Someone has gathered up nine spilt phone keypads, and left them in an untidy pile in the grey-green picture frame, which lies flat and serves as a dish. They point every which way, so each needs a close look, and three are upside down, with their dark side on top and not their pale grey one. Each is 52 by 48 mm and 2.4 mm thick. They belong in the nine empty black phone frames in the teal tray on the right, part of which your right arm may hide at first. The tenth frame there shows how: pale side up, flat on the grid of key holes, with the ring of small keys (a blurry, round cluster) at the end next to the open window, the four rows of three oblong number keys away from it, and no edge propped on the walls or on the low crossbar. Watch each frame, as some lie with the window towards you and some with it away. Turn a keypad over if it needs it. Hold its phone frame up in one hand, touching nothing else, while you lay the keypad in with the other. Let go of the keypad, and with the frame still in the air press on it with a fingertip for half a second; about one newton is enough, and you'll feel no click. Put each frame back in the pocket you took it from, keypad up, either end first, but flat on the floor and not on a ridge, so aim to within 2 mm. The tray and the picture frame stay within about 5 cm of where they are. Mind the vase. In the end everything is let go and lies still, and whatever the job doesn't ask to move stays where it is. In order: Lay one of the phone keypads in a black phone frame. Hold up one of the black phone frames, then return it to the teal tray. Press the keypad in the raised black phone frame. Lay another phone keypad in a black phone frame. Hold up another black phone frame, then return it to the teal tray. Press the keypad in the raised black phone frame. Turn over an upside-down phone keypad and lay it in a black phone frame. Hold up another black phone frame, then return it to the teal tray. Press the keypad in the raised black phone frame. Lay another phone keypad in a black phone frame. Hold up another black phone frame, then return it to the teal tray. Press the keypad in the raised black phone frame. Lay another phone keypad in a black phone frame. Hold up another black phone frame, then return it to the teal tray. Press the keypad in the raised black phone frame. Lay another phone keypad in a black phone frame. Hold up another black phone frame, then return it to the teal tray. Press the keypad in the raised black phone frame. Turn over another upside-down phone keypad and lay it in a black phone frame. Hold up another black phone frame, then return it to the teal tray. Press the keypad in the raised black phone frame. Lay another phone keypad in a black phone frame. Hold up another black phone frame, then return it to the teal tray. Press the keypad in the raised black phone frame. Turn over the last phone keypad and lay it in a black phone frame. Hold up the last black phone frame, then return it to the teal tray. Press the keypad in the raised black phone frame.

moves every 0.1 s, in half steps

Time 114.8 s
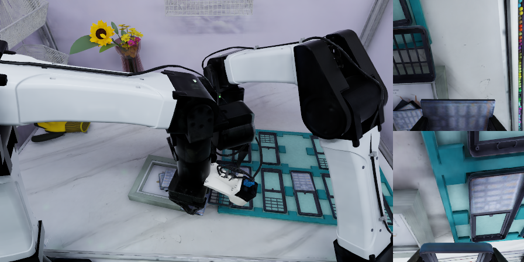C543 R512628351496594467597497478054 L497613322496600501476500403051

R457480475505510507490
R458478476505508507490
R458476476505506507490
R465476480505506507490
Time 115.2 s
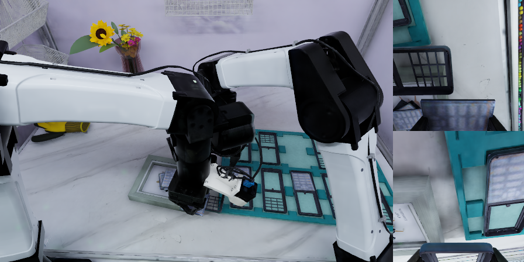C543 R507628348495594466597496475054 L497613322495600501476500403051

R471476483505506507490
R474476485507506508490
R475474483507504508490
R475474483505504507490
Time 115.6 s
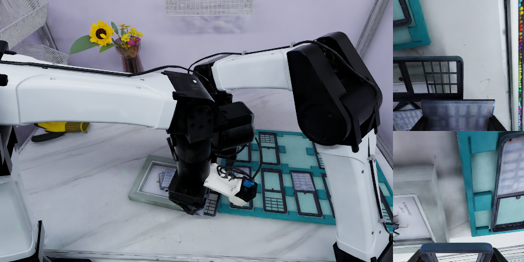C543 R504628346495594467596496474054 L497613322495600501476500403051

R475474483504504509490
R481476489504504509490
R486476492505502507490
R487478495505502507490
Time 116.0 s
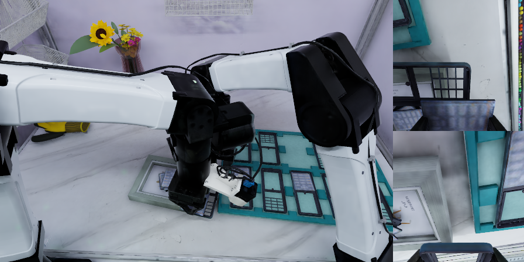C543 R503628345494594466596496472054 L497613322495600501476500403051

R489476496507502508490
R490476494507500508490
R490476494507500508490
R489480496505500507490
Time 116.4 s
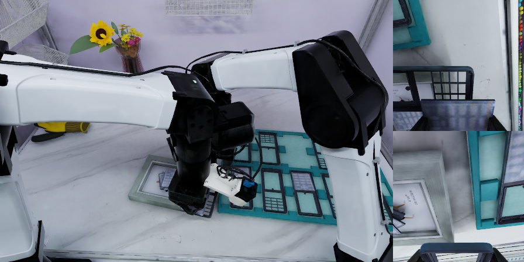C543 R502625345492595469596499472054 L497613322495600501476500403051

R492490498
hold
hold
hold
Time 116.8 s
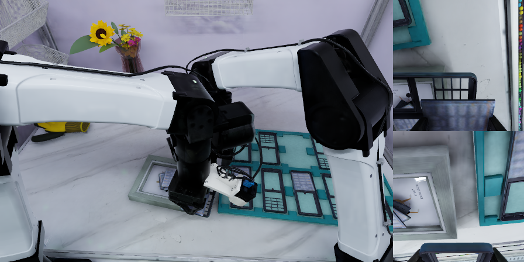C543 R501625344491595469596500472053 L497613322495600501476500403051

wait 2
L504504505
L508510509497498501500
L512514511
L511512509
L515510511
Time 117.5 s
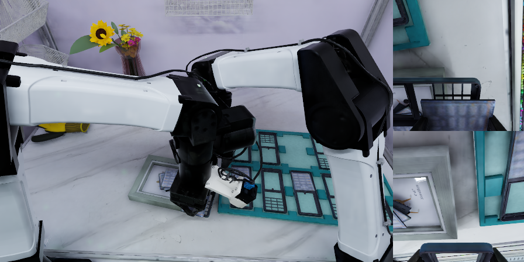C543 R501625344490595469596500472053 L497615323493600500477499403051

L518506513
L518506513
L518506513498500496500
L519502511
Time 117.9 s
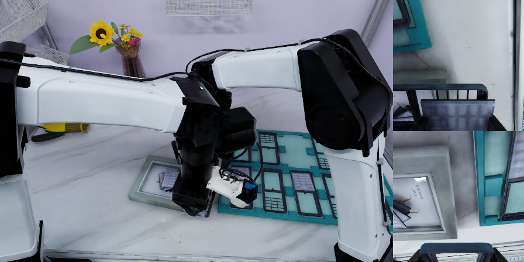C543 R501625344490595469596500472053 L498617324493600500478498403051

L517498510
L517498507
L513496505
L513496505
L513496505
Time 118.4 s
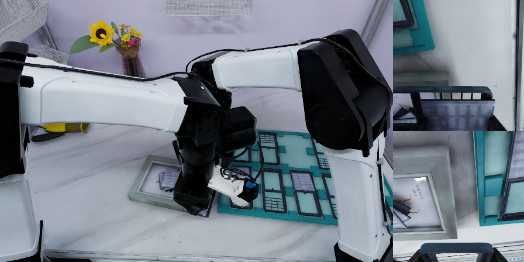C543 R501625344490595469596500472053 L498617324494600500478499402051

L513496505
L510498503
L504500500
hold
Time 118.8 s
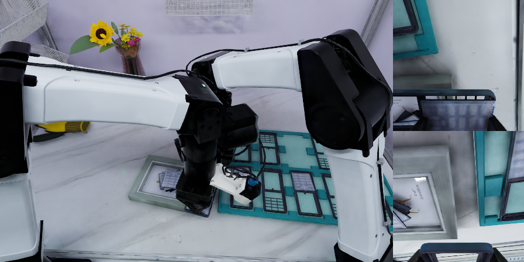C543 R501625344490595469596500472053 L500617325495600499477498403051

hold
hold
L502498501500498500514
L500500500500498500509
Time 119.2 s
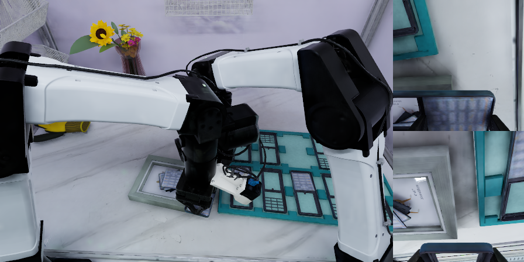C543 R501625344490595469596500472053 L500617325495600499477498403059

L500500500500498500505
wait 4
L497494498
L497486498
L494482487
